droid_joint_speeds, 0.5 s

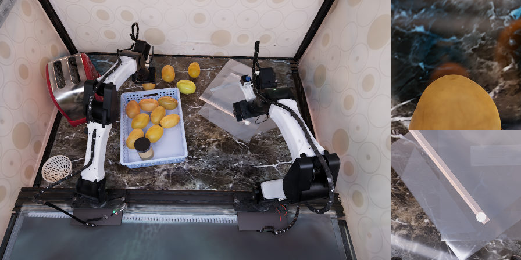R joints 9 77 66 -54 -3 -8, 308 -242 176, 39 14 -91, 32 -95 -1, 82. L joints -14 143 124 -51 0 -15, 549 175 42, 33 -8 -94, 2 -100 9, 53. Camera -180 -44 940, 46 -1 -89, 1 -100 2

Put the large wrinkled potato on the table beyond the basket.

[0.00, 0.00, 0.00, 0.00, 0.00, 0.00, 0.13, 0.00, 0.00, -0.02, 0.01, 0.00, 0.00, 0.79]
